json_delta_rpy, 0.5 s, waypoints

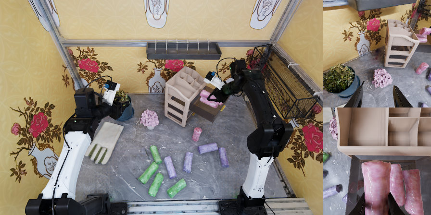R 458 -206 269, 35 49 -80, 80 -60 -2, 26. L 367 216 345, 77 -54 -35, -57 -82 0, 45. Camera -140 63 885, 65 -2 -76, -2 -100 1

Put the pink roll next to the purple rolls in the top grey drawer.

{"right": {"position": {"x": 7.3, "y": 0.5, "z": -72.2}, "rotation": {"roll": -6.3, "pitch": 4.3, "yaw": -0.4}, "grip": 0.00}, "left": {"position": {"x": 0.2, "y": 0.0, "z": 0.0}}}
